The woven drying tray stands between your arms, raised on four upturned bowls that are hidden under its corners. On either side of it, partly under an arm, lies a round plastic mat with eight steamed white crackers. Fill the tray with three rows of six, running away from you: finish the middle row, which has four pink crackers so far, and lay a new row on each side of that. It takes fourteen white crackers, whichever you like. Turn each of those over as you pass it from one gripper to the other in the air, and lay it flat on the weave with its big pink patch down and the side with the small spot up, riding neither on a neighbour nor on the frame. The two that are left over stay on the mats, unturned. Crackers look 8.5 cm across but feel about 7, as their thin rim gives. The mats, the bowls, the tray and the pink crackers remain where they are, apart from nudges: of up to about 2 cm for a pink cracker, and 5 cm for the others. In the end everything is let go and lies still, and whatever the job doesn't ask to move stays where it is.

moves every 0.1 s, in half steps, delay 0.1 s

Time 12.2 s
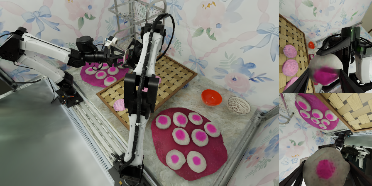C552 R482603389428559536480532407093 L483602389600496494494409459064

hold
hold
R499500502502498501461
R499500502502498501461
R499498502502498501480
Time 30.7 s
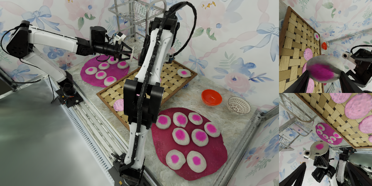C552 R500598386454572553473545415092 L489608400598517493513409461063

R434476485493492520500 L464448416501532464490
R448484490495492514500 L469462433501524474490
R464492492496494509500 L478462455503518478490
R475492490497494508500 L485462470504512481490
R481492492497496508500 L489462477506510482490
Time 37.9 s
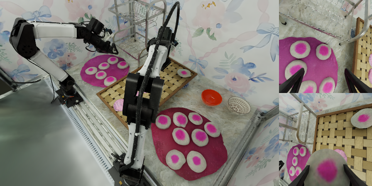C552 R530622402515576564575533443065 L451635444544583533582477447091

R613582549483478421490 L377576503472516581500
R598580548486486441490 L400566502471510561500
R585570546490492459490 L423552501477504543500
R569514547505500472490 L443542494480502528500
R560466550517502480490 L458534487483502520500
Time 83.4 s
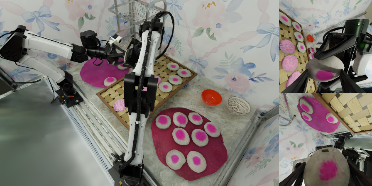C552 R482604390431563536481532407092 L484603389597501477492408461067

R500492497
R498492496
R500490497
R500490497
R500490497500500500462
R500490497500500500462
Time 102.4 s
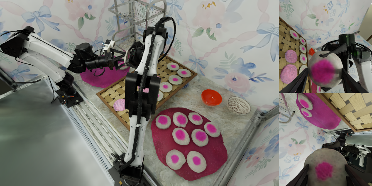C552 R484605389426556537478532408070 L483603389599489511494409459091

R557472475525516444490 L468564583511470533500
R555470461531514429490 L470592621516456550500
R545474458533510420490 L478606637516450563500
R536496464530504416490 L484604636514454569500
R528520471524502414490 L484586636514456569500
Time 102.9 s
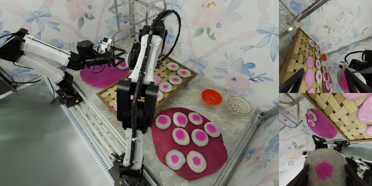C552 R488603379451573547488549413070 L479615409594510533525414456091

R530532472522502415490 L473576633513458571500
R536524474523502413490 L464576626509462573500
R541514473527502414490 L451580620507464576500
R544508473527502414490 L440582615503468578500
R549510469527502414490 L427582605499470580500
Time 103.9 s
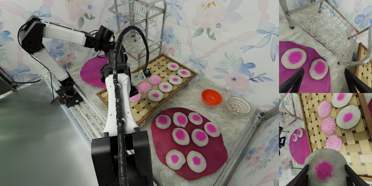C552 R489624354521580555548541422070 L461639453538571560593469478091

R555544461504504432490 L408566557482482556500
R550554464497504446490 L427550551485484541500
R549538483495510462490 L447536533490488527500
R545522495497512473490 L460528521493490520500
R535498510503512482490 L470518511497494515500
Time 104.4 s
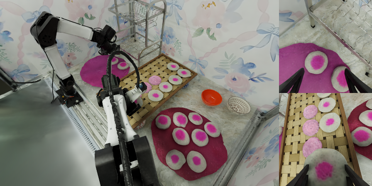C552 R495637344542576550559520422070 L451649461517582554599488488091

R528494513505510486490 L475512507498494513500
R525492510507508487490 L478508507499494512500
R523490509507508487490 L478506507500494510500
R523490509505508489490 L480506508500494510500
R521488508505508489490 L480506508499494509500
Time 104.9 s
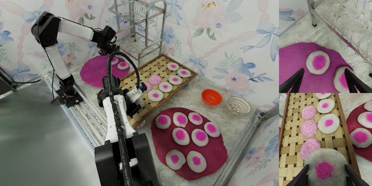C552 R496638344544575550559519421070 L450650461515583554599489488091

R519490508504508491490 L483504507499496509500
R513492507503504492490 L487502505498496506500
R507494505 L493498503
R502494504
R499496502
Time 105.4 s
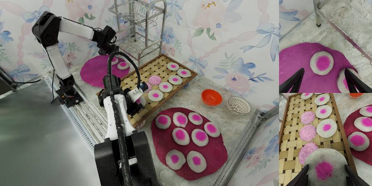C552 R498637345549572550557517420070 L447650462511584554599493491091

R499496502
hold
hold
hold
hold
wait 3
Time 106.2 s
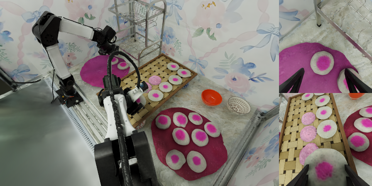C552 R498636346549571550557517420070 L447650462510584553599494491091

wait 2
R513508507497506500490 L499514504503500502500
R530514514493514500490 L497528508505500503500
R540530519487518498490 L494546508504500508500
R542544520482518497490 L491560506502500511500
R532560513478512497490 L490568500497500515500
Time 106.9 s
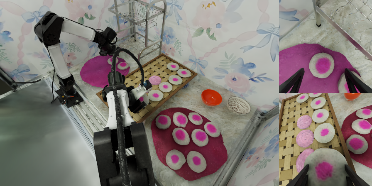C552 R504639348554573542550512414070 L448655463509584554600496491091

R523566509475510497490 L491566499494502515500
R511556505480504498490 L492552497495502511500
R503544502484502498490 L492538497496502509500
R500528500490500500490 L494522498
R497518500494500501490 L496516499
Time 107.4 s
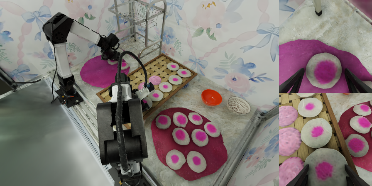C552 R508649350557576530547500412070 L447664463503587550600502491091

R498512499 L496510499
R498510499 L496508499
R498510499 L494508498
R498510499 L494508498
R497510498 L495508497
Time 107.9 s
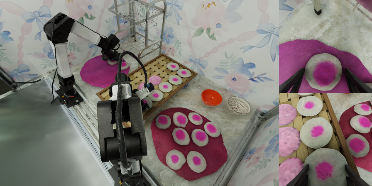C552 R508650350557577530547500411070 L447665464503586550600501491091

R497510498 L493508495
R498506499 L493508495
R498506499 L495508494
R498504499 L495506494
L498504496
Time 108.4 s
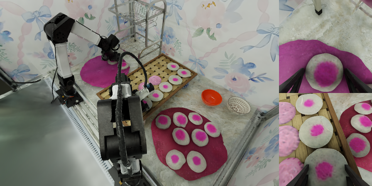C552 R507650350557577529547499412070 L446665464502586551600503491091

L497502498
L498502496
L498502496
L498502496
L497502498
L497502498
L497502498
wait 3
R500502497498500499514 L500502497497500500462
R500502497498500499513 L500502497497500500462
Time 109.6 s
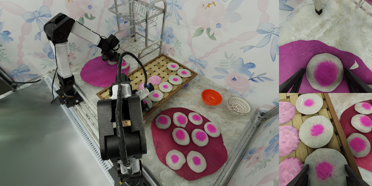C552 R507650350557577529547499412072 L446665464503586551600502491074

R500502497498500499510 L500502497497500500479
L500502497497500500486
L500500497497500500487
L501500498498500499487
R493478500508500506500 L509464501506500492490
R487456501516498512500 L515430503516502484490
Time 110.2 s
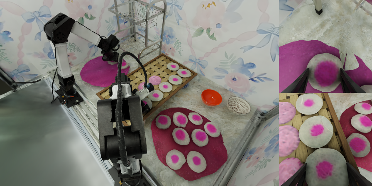C552 R507650350557577529547499412081 L446665464502586551600503491067

R473434510525502530500 L540370499532504462490
R462416519531504547500 L567316499549504442490
R453404538530506561500 L593304483555508426490
R450400553529508570500 L605316467554512418490
R448402556523508575500 L600346446545514417490
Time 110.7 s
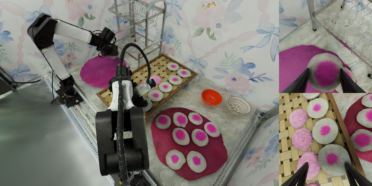C552 R502637355538584540541523412082 L454642458525570566597481483067

R444406554517508579500 L595360435537516414490
R444416551511506581500 L595358425532518410490
R442424547505506582500 L594350420529520405490
R444428541501504584500 L590348409522524400490
R445422539501502584500 L581350403517526401490
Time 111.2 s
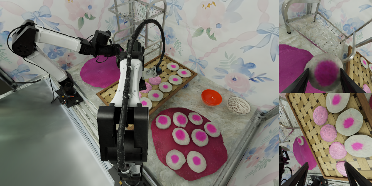C552 R497619368500588548518547413082 L469628440558544568579449465067

R450420536500502586500 L571354394509528401490
R450418533498502585500 L563354385503532399490
R453420528496500585500 L550358378497534402490
R454420523494498584500 L540358376491536403490
R463426520493498581500 L527366372485540408490
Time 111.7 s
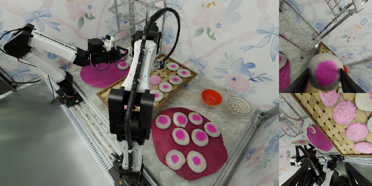C552 R494606378463579549490549413082 L481617416584515552542422453067

R469428520493498579500 L517374370481542413490
R477438515495498565500 L505398383481538427490
R482444514499498553500 L500418397482534443490
R477454508502496536500 L493432424487526456490
R475458507505494523500 L491436444488520465490
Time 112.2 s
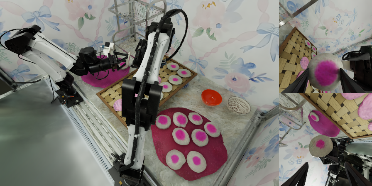C552 R493599383440564548473539412082 L484610393595494531509411456067

R476466503507494515500 L490440469492512470490
R483474500505494511500 L490444483494508474490
R486478500504496508500 L490446490496506475490
R486480500504496508500 L491450491495506477490
R487480498504496508500 L491448491495504477490
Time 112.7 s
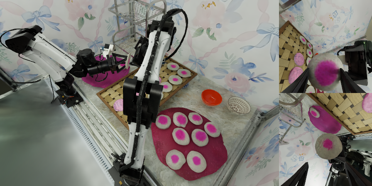C552 R492597384437562548472539412082 L484609390596492528505410457067

R487482498505496506500 L491448491495504477490
R488482499504496505500 L491452491498504479490
R491486499505496503500 L493460495498504482490
R494490501 L495472497499504487490
R496498499 L498484496499502494490
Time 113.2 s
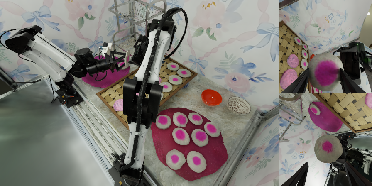C552 R491594384435559548472540413082 L483603390595483527496409459067

L500494497
hold
L503504500
L503506500
L503506500
L503506500
L503506500
L503504500
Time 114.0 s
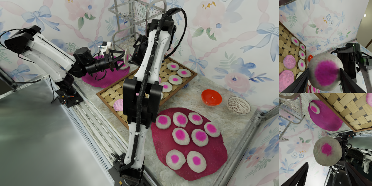C552 R491594384434558548472540413082 L483602389595482526494409459067

hold
hold
hold
hold
hold
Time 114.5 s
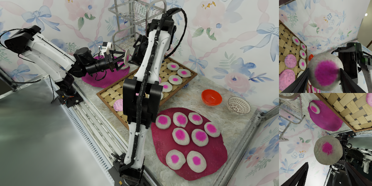C552 R491594384434558548472540413082 L483603389595483526495409459067

R491516509497494505511
R481530516496488509511
R468544524492484511506
R459550527491482513500
R462534522493486510500
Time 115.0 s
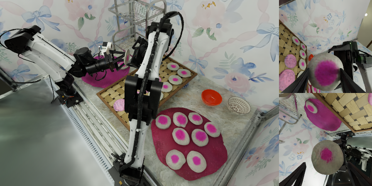C552 R487601387429558541476535409092 L483603389595483526495409459067

R470518515497490508500
R481502509499494504500
R489496505
R493496503
R494500501
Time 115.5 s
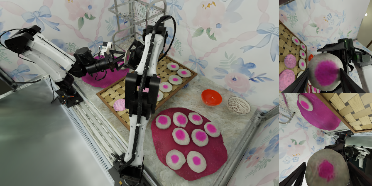C552 R483604389427557537479533408092 L483603389595483526495409459067

hold
hold
R497500500499498502462
R497500500499498502462
R497500500499498502480
R497500500499500502487
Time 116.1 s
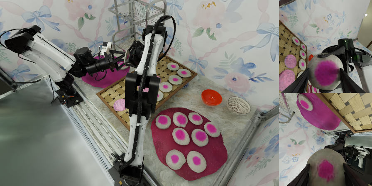C552 R483604390427557537480533408066 L483603389595483527495409459067

R497498500500500503488
R498498499499500502489
R498500499499500502489
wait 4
R507498497500502497490 L498498499501502498526
R515498496499504494490 L497496500501502498526
R521490464499512470490 L482490504501500496518
